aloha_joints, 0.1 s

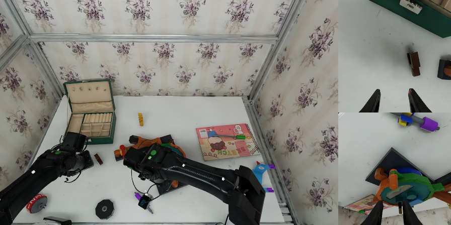R joints 61 98 83 -74 16 -87, 184 -49 136, 27 -12 -96, 50 86 3, 28. L joints -10 71 43 -40 -9 -37, 265 283 78, 39 9 -92, 46 -88 11, 40. Camera -113 -62 867, 65 -1 -76, 0 -100 2
[-0.176, 1.237, 0.745, -0.703, -0.150, -0.642, 0.45, 1.072, 1.716, 1.445, -1.293, 0.285, -1.525, 0.31]

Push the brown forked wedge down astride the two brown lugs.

[-0.281, 1.417, 0.856, -0.677, -0.300, -0.868, 0.45, 1.072, 1.716, 1.445, -1.293, 0.285, -1.525, 0.32]
